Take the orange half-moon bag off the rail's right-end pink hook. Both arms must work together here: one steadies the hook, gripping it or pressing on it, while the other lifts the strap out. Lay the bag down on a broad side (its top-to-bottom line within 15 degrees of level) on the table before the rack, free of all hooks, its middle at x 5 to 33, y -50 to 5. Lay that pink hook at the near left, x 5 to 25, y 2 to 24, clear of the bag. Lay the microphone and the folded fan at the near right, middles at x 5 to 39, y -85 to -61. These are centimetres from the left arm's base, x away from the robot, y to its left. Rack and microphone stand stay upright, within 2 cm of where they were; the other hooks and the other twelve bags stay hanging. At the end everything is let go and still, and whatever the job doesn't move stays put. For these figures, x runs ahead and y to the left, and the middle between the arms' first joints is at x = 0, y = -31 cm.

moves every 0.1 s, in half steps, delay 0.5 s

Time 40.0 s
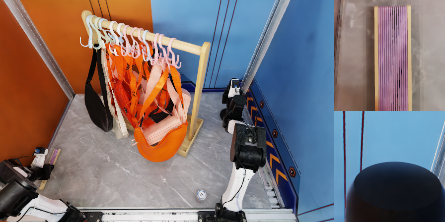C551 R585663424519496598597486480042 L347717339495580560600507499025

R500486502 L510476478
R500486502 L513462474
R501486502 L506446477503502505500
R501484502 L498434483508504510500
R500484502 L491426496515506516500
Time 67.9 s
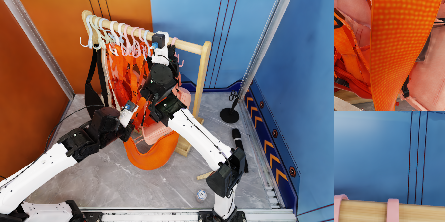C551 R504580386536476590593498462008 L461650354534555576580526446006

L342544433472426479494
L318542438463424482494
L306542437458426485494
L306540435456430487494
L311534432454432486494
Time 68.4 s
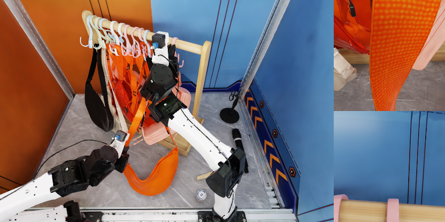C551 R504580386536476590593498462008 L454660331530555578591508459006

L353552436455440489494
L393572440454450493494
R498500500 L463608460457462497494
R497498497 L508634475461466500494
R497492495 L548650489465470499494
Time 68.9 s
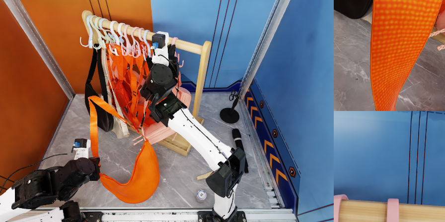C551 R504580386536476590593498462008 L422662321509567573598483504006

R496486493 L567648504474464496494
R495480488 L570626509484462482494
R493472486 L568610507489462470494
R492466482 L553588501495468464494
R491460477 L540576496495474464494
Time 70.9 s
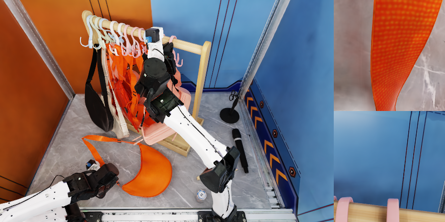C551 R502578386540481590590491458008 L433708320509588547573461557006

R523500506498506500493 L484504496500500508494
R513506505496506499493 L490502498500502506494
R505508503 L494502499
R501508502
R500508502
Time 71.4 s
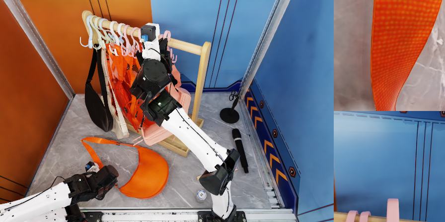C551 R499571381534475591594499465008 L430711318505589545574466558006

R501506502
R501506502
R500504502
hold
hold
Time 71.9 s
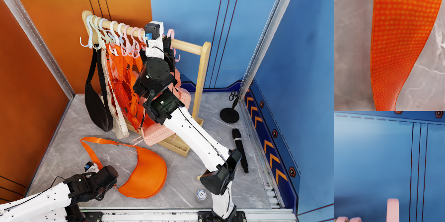C551 R500571381535475590593499464008 L430711319504589546575467558006

hold
hold
R495500497502498500493 L500502498498500500534
R490500491 L500502498498500500534
R480502474500492498493 L502500499498500500525
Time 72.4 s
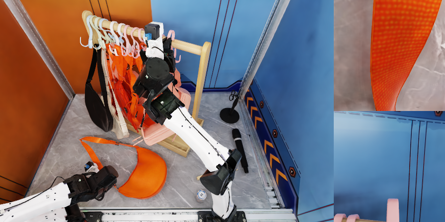C551 R501571381536477590593498462008 L429711319503589546575467557006

R473502460500486500493 L506496501
R460510436500472500493 L510484494501504496500
R458512419502462500493 L512472486501508496500
R455528408501448502493 L516444479509520496500
R450538405501436502493 L516418477516526496500
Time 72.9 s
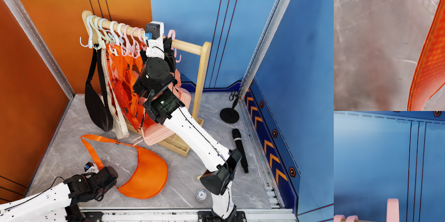C551 R501571381536476590593498462008 L428712318502589545576470557039

R440562411500428502493 L510390484529534499500
R428582416498422500493 L501378490538540503500
R416604425496420499493 L489374501547542510500
R408618429494418499493 L483374512552542513500
R403628434494418500493 L486374523556540514500
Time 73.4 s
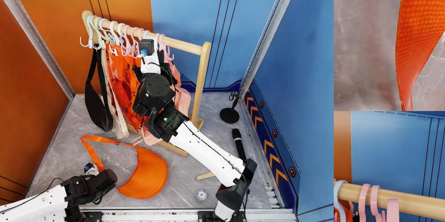C551 R493576365514478597599495485008 L430707314507588547581467548039

R401632436493416502493 L493372527560542515500
R401630436492416506493 L509368529563544514500
R402622432493414511493 L525366531564546514500
R411604434495420513493 L547362535565548512500
R423584435496428516493 L563356538566550508500
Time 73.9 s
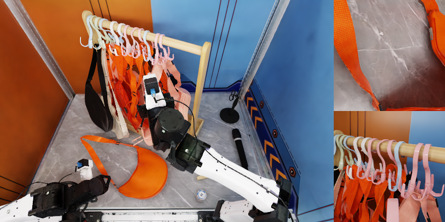C551 R483596351470483594595491529008 L431684312524572565590459512039

R445548447499442518493 L573348539568552507500
R457526456502456517493 L582342535569556505500
R472508472502470515493 L586348526564558502500
R482502481501482511493 L583354521560556501500
R490500489502490509493 L572374510550548496500
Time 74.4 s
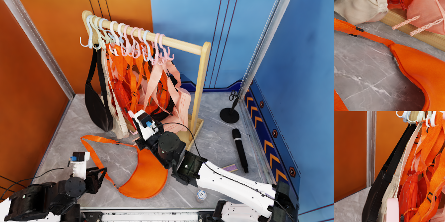C551 R467627341430494571572493569008 L434665317537552577593474473039

R495504495500494506493 L559388503541540492500
R497506497500496506493 L543410494530530487500
R497510497499496506493 L529426493522520485500
R496508499 L520436493517514484500
R498506500 L516442494513512483500
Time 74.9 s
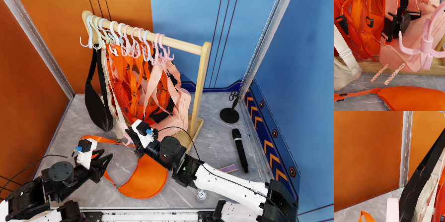C551 R462629336419490558559496581008 L444648325552533579584496446039

L516444496511510482500
L514444495511508482500
L511448497510506484500
L507464498507504487500
L504482499504502493500
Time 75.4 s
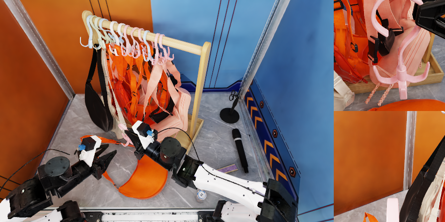C551 R462630335418488557557498582008 L447644325559528576578503438039

L502496500
hold
hold
L498504501
L498506501
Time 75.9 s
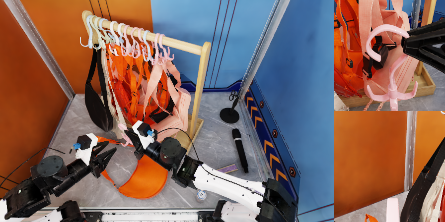C551 R462630335418488556557498582008 L449637324563520575576500435039

L498504500
L500506500
L500504500
L500504500
L500504500
L504508507498500501490
L511510513498500501490
L524514529500500502494
L537516540
L547516551
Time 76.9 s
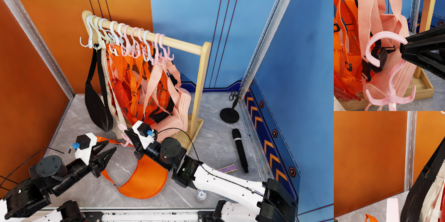C551 R462630335418488556557498582008 L449636324564519575576500435039

L552518554
L548514547503504497500
L540506539505504495500
L527498525505504495500
L518494517507504496500
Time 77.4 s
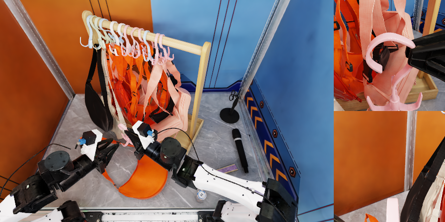C551 R462630335418488556557498582008 L453639330562522576578500437030

L510494509507504496500
L507496504505504497500
hold
L502504500
L502506500502502500470
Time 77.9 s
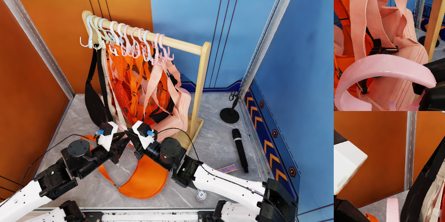C551 R462630335418488556557498582008 L460643338562523575577500437030

L501506502502500500470
L502506500502500500488
R500494500 L498500501499498498492
R500492500 L498498501499498496493
R500492500 L498496501499498496493
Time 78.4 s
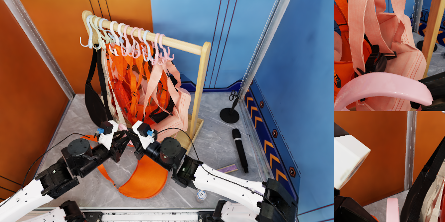C551 R462630335418488556557498582008 L461641338563521575577500436012

R500492500 L498496501
R500492498 L498496501
R500492498
R500492498
R500492498
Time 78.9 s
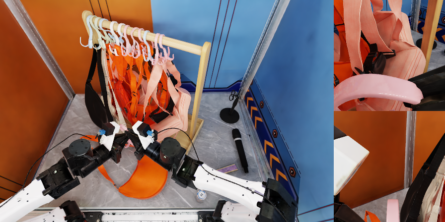C551 R462631336418490557557499582008 L461643338564521574575502434007

R500492498
R500492500
R500492500
R500492500
R500494500
R500494500
R500494500
R500494500
R500494500
R500496500
R500496500
hold
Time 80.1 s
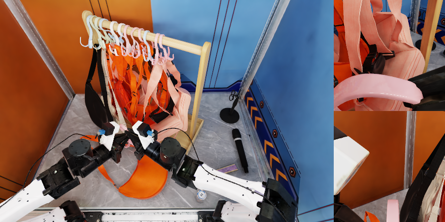C551 R462631336418489557557499582008 L462642338564520574575501434007

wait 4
R500498498500500500523
R500498500500500500523
R500500500500500500517 L497502503501498502494
R500514502495502495500 L509506496502506507495
R499518504494502492500 L512508493504508509495
R499520504494502492500 L512508493504508509495
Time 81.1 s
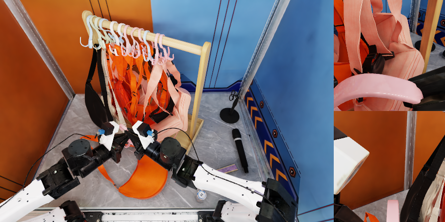C551 R462630336418488556557498582013 L462642338565520574575499434006

R498518501496502493500 L512508493502508509495
R500512502495500495500 L510508494502508507495
R505508497 L509506496501506504495
R512504495 L505502495
R529502483 L493510496493500502495
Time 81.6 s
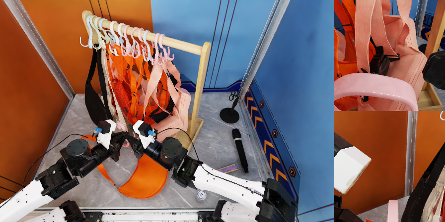C551 R462629335418485556557498582030 L460641339562519576578497438005

R542510473 L479516495486496505495
R568528459 L444534492473488508495
R584542451 L416542489462480511495
R593548449497502495500 L384554487449472514495
R592548453497502495500 L369566481438468515495
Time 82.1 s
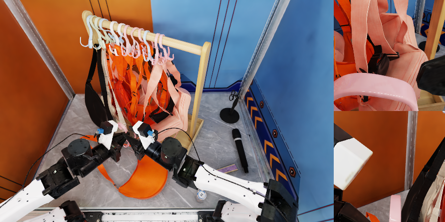C551 R463629334418487556557498582030 L460642339563520575577501436005

R568550468496500493500 L358586473427466519495
R544554480492500490500 L357600462421468519495
R514550493493498488500 L360606450419470519495
R494552500491498487500 L364604441421474519495
R489548503493498488500 L370606436419478519495
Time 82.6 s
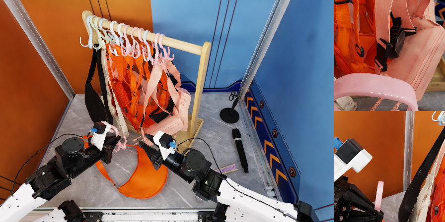C551 R481629324419482556557498582030 L445649339550539577585496447005

R489538503494498490500 L373604433421480517495
R491534504494498492500 L375596431424480516495
R491530502496498493500 L379590432426482516495
R491526502495498495500 L383582433430482517495
R493518502 L381580433431480522495
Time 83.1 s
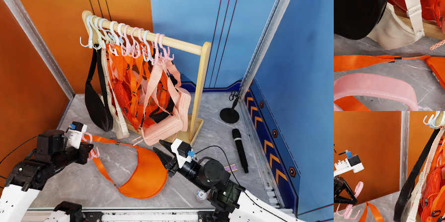C551 R489630321420483557558498581030 L413666336522576561597490478005

R496508501 L381576431430476524495
L382576429428474525495
L390574429432474526495
L393570434435474527495
L411564445449478524495
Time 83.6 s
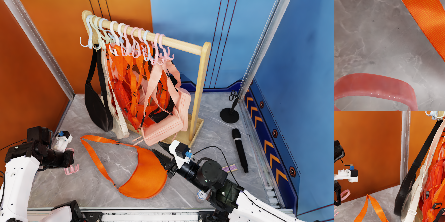C551 R488634321419487557558498582030 L388686328506598521600494501005

L428562451456480520495
L454550462471486517495
L475546467479490511495
L491534469484492506495
L495524472486492505495
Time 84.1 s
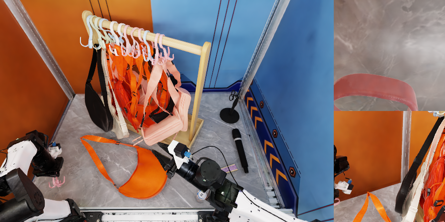C551 R488635321419487557557498582030 L368703320495598482598508516005

L499512473489492503495
L501506471487492503495
L503504470487492501495
L503504470487492501495
L503504470488492499495
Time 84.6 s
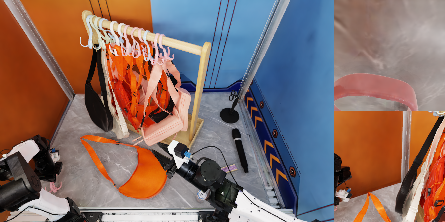C551 R488635321419487557557498582030 L362712319489596474597516517005

L505504470488492499495
L507504471488492499495
L508504475490494498495
L511502480491496494495
L512502485493498494495
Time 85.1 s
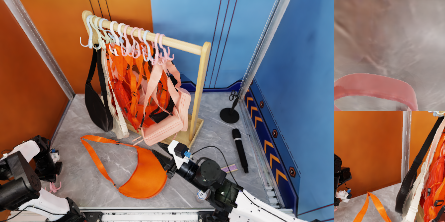C551 R488635321419487557557498582030 L361712319488596474597517517005

L511502490495498495495
L507502496
L504502501
hold
L501500504
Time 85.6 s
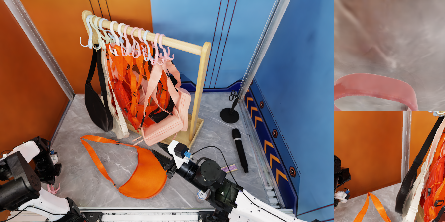C551 R488635321419487557557498582030 L361713316487594469596519520005

L501500504
L501500504
L501500504
L501500504
L501500504
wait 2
L499500504502502500535
L499500504502502500535
L497498503502502500524
L491496502
L491496502
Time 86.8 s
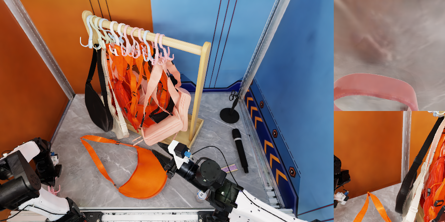C551 R488634321419487557557498582030 L362713314489594467596519520005

L491496502
L493496502
L494496500
L495484503
L496474507
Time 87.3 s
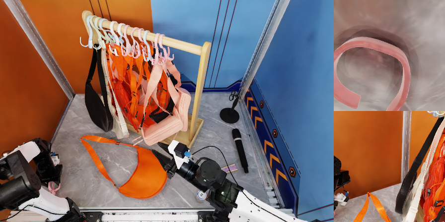C551 R488634321419487557557498582030 L363713315491595469596516521039

L499450512507496504500
L502428515514494503500
L510406511530486503500
L516394508543480503500
L522390501556474500500
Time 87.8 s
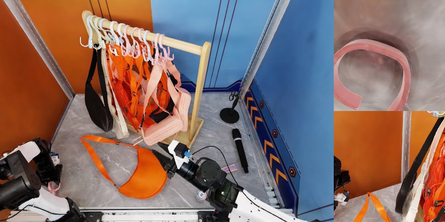C551 R488634321419487557557498582030 L363713315491595469597516520039

L523392500563470497500
L522406501561470497500
L523416506557474494500
L520436511545482493500
L517450515537486493500
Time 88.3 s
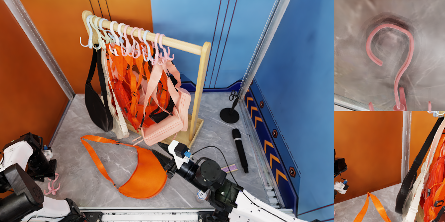C551 R488634321419487557557498582030 L362697317486598487594517529039

L512468517526492496500
L508478517517496496500
L504484516513496497500
L501486513511496499500
L501486513510496501500
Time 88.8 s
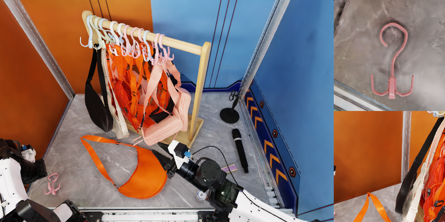C551 R488634321419487557557498582030 L365683315486598515588505547039

L499486512510496501500
L499486510508498500500
L498488510508498502500
L499492506
L498496501
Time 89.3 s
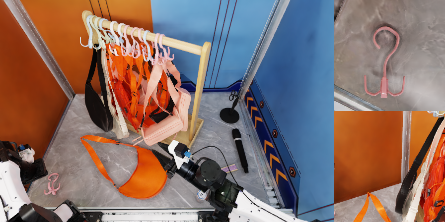C551 R488634321419487557557498582030 L366682315488597519588502548039

L498498501
hold
hold
hold
hold
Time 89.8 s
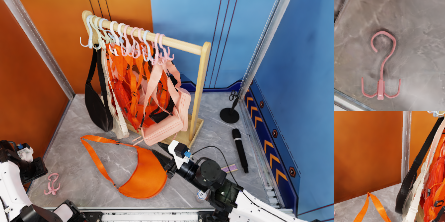C551 R488634321419487557557498582030 L366680316487597523587500549039

hold
hold
hold
hold
hold
hold
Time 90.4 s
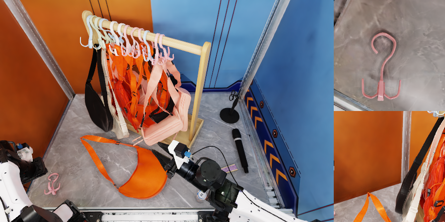C551 R488634321419487557557498582030 L366680317487596523587500549039

hold
hold
hold
hold
hold
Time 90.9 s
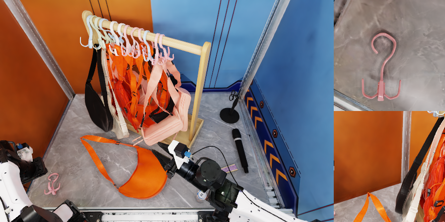C551 R488634321419487557557498582030 L366680317487596523587500549039

done
